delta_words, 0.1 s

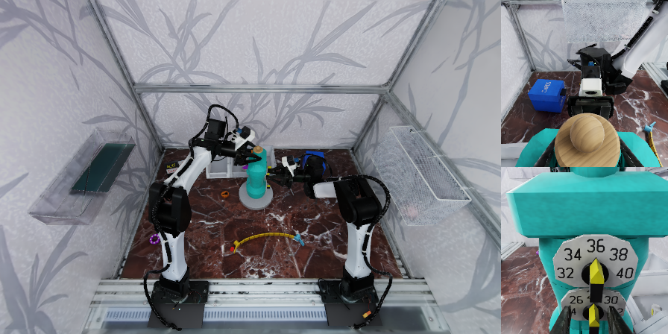R 91 707 536, -100 0 4, 4 2 100, 29. L 33 586 543, 97 25 -1, -1 0 -100, 38. Camera 887, 1 77 63, 100 -1 0

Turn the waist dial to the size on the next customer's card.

R down 8 away 4 tipnear 1 open 1 L right 0 close 5
